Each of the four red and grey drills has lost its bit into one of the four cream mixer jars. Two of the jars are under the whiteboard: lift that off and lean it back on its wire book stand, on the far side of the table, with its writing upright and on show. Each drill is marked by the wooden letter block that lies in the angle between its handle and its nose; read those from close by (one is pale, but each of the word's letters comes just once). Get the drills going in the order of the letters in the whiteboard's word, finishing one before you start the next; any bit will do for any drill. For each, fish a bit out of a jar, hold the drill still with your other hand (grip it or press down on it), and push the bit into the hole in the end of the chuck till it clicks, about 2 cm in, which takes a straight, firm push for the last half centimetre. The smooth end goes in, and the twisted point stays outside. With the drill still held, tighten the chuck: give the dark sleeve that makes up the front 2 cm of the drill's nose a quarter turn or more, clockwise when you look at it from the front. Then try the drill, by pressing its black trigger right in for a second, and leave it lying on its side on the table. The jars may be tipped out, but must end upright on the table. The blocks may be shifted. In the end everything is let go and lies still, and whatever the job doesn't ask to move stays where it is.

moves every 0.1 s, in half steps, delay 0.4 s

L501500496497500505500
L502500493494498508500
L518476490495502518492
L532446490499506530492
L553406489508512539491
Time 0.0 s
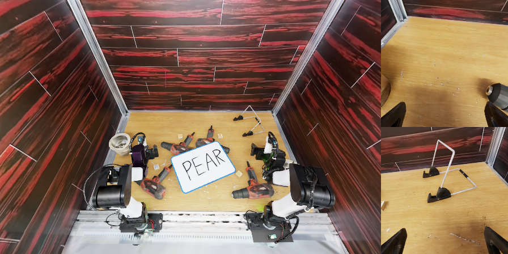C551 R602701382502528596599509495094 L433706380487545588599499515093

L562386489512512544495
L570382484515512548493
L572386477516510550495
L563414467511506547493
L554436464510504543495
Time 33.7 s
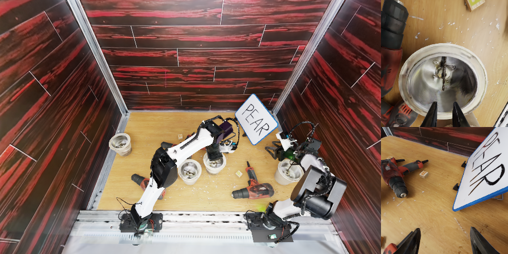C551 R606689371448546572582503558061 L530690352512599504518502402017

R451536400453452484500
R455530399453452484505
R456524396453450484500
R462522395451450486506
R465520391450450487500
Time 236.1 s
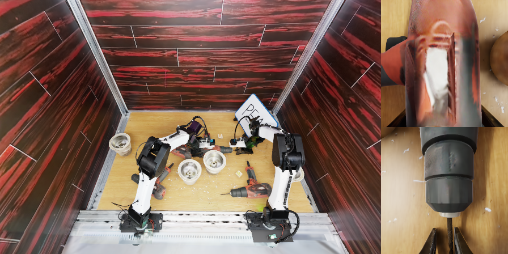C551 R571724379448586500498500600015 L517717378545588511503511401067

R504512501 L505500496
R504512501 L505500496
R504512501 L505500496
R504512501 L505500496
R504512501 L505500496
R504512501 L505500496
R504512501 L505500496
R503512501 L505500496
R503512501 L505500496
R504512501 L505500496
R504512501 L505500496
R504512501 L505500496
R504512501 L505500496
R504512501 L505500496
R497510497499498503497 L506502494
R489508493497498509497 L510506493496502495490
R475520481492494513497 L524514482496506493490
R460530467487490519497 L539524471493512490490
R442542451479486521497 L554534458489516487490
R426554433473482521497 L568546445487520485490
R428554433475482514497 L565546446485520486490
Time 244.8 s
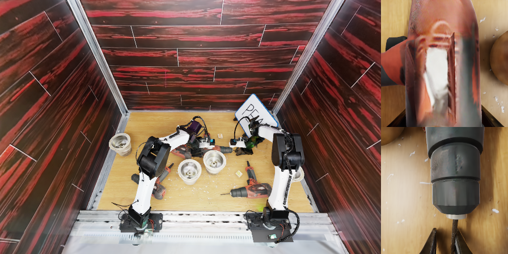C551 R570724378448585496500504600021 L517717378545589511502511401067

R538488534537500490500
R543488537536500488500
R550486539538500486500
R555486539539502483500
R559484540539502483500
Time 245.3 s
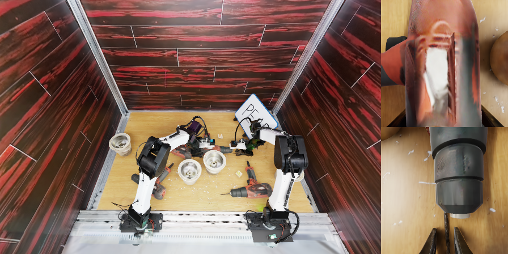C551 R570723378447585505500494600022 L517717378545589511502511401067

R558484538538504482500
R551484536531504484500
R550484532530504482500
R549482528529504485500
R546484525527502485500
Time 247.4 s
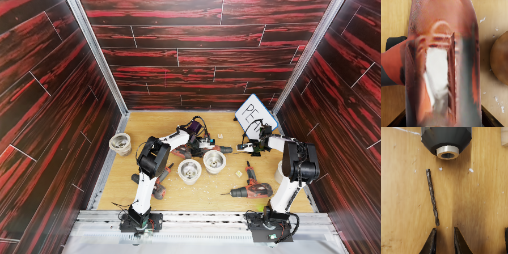C551 R584723383458585532499464593022 L517717378545589511502511401067

R491494499500498506500
R494494500
R496496499
hold
hold
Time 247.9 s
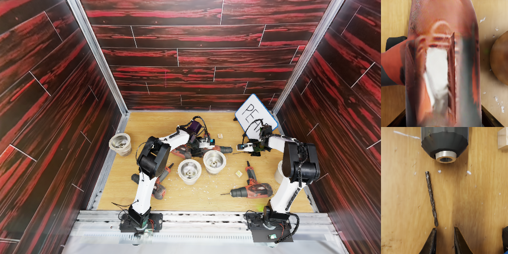C551 R583722383457584533499463593022 L517717378545589511502511401067

hold
hold
hold
hold
R503502497497500497500
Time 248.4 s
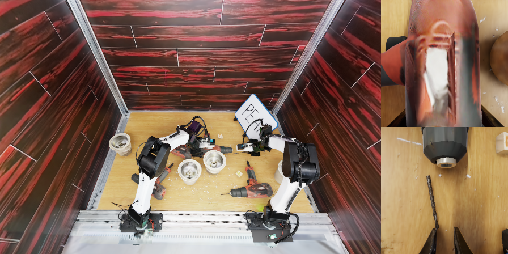C551 R582721383455583532499463593022 L517717378545589511502511401067

R503504491492500494500
R503504484483498486500
R504506480477496480500
R500506479471494474500
R498510473466490471500
R499518469461490468495
R502528461456490466495
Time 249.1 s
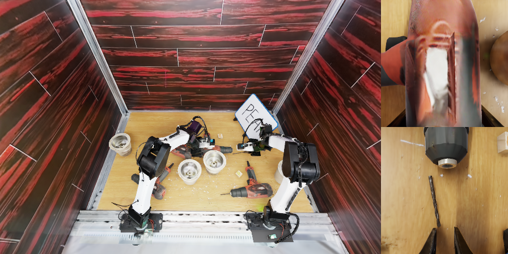C551 R582720382456585529498467594022 L517717378545589511502511401067

R502530461457490465500
R502526466458490467500
R504524472466492473500
R505524477474494479500
R506526479477496482500
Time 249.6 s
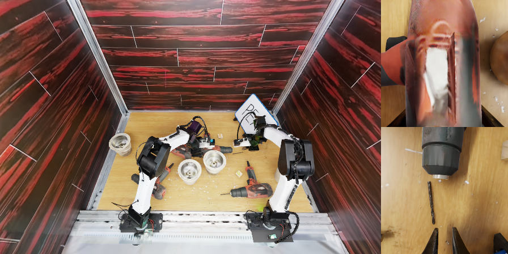C551 R580715383467593516489479597018 L517717378545589511502511401067

R507528481483498486500
R508530485486498488500
R509530482486500490500
R510530484487500492500
R508530485487500492500
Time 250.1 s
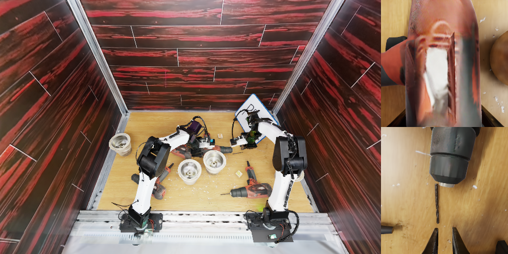C551 R578714383477597505482491598018 L517717378545589511502511401067

R506530487489500493500
R505524490492500494500
R504514492494500495500
R503506495
R501504496
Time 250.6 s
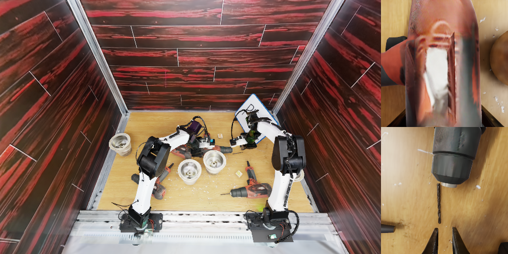C551 R578716382479598502482494598018 L517717378545589511502511401067

hold
hold
hold
hold
R499502503
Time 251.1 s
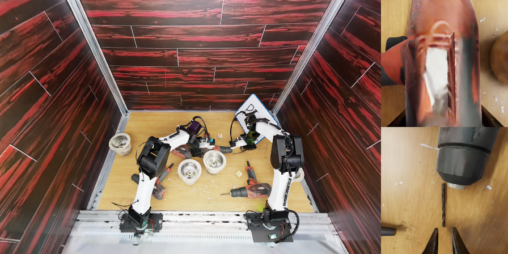C551 R579718381481598499482498598018 L517717378545589511502511401067

R499502503503504501500
R497510503501506502500
R494516502503508501500
R494524500501508502500
R493528498
R494526502
R495524504
R495518504
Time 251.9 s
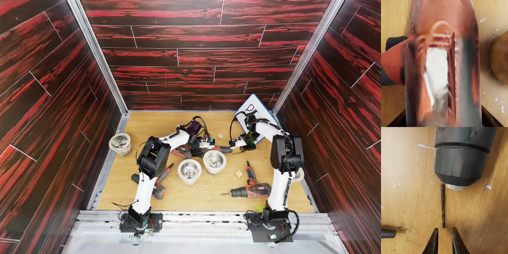C551 R579719380481598499484498599018 L517717378545589511502511401067

R494516502
R496514501
R497518497498500501500
R501520496
R501518496497500499500
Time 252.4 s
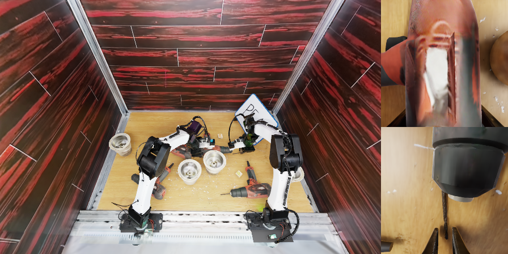C551 R578723380481598498486499599018 L517717378545589511502511401067

R501514497
R501514497
R501514497
R501514497
R501514497499500498483
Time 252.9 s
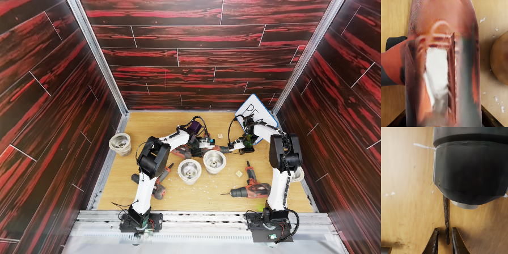C551 R578724379482598498486500599017 L517717378545589511502511401067

R501514497499500498483
R501514491497500499495
R502514493
R501514491
R502514493
R502514493
R501514491
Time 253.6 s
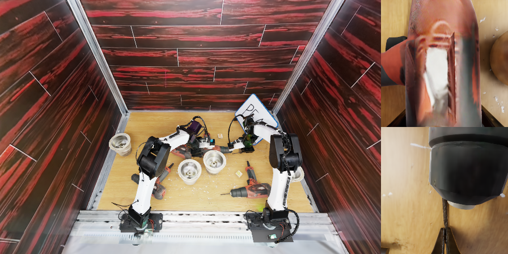C551 R578724380482598499486499599004 L517717378545589511502511401067

R502514493
R502514493
R501514491
R502512493
R502514493
R502514493
R502514493
R502514493
R502514493
R502514493
R502514493
R503512491
R503512491
R508508491496500499497
R512502492
R518496490496506499497
R522488489496510499497
R524478482497516497497
R528468476497524497497
R530458469499530496497
R528448470501532496497
R522440476505530496497 L503500497
R518436484508526498497 L506498494498504494490
R515442489508520499497 L518494484497512490490
R514450491508516499497 L529490474494520487490
R511460496506510500497 L536488469493530485490
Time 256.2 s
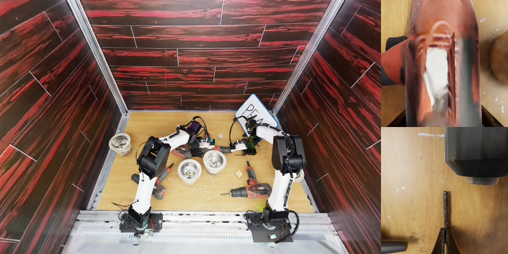C551 R581723375484599497500503600004 L517717378545589511502511401067

R508466499506506500497 L542488466493538483490
R507468502507504502497 L540486473495536483490
R507468502509504501497 L541486477495532483490
R506468505509504501497 L541486477495526485490
R506468505509502501497 L540486475495522485490
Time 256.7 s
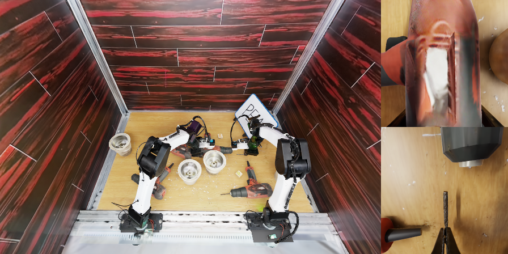C551 R583718373485599500509502600004 L517717378546588509499511401067

R504470507509502501497 L530490482496514487490
R503480503 L523490486496510489490
R501490502 L518492490497506490490
L515494493498506492490
L510494497498504494490
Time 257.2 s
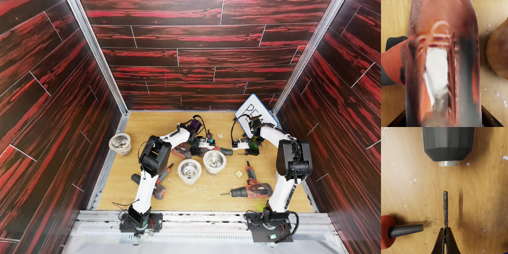C551 R584716373485599502511500599004 L517717379546588505491511401067

L506496500499502496490
R497500503 L504496501499500496490
R497500503 L504498501
L504498501
R497500503 L504498501
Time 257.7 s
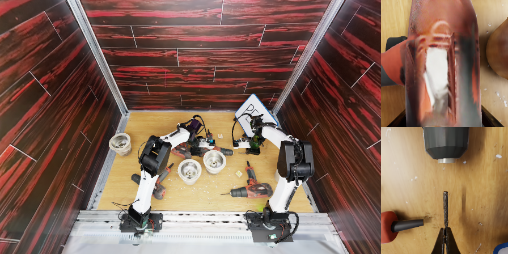C551 R584714373485599504511498599004 L517717379546588505491511401067

L504496501
L504498501
L504498501
L504498501
L504496501
L504496501
L504498501
L504498501
L504498501
L504498501
L504498501
L503498501
L500500500
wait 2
R496502501
R492504502
R488506502500498500497
R486510502
R485512499
R487512498496498501497
R491512497
R494512495
R494512494
R496512493
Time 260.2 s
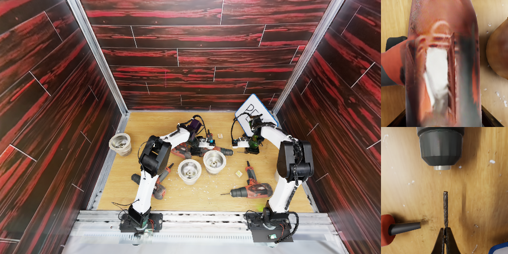C551 R583714374485599505511496599004 L517717379546588505491511401067

R496512493
R496512495
R498508494
R499504496
hold
hold
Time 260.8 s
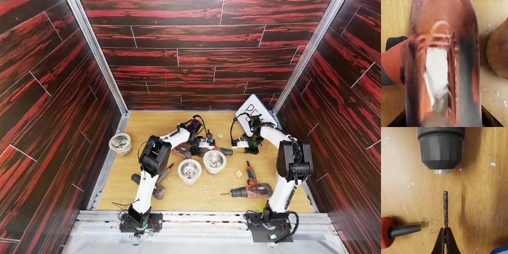C551 R582715374484599504511497599004 L517717379546588505491511401067

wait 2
R495502497
R491502499
R487502500
R485502500
R488502502
R490502501
R497500503
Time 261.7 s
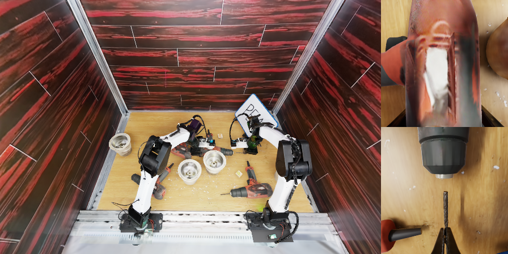C551 R581715374484599503510498599004 L517717379546588505491511401067

hold
hold
hold
hold
hold
